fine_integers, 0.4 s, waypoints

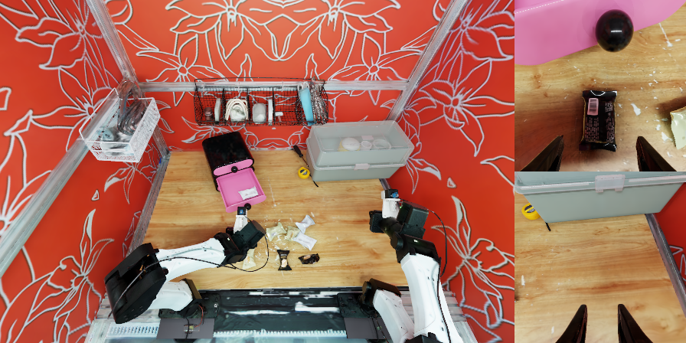R 264 -362 164, 77 -8 -64, -10 -100 0, 31. L 244 127 65, 68 -3 -73, -4 -100 1, 65. Camera -122 69 874, 64 0 -77, 0 -100 -1
26413,-36163,16375,27983,-1310,13202,3101,24373,12735,6523,29077,-489,11410,6493

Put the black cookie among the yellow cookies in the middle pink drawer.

26410,-36162,16376,28007,-1288,13180,3010,24864,12744,7207,28912,-354,11927,6594
